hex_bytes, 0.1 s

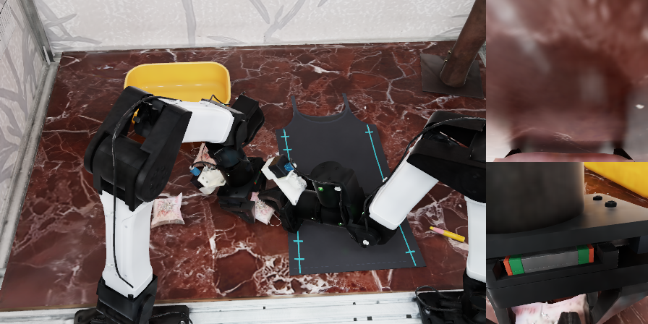R 47 850 562, -79 42 46, 50 0 86, 1. L 26 869 557, 35 93 -14, 35 1 94, 63. Camera 883, 0 79 61, 100 0 0

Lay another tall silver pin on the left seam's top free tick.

8337FF7AA800800800FFF80B8047F87F68047F48CE
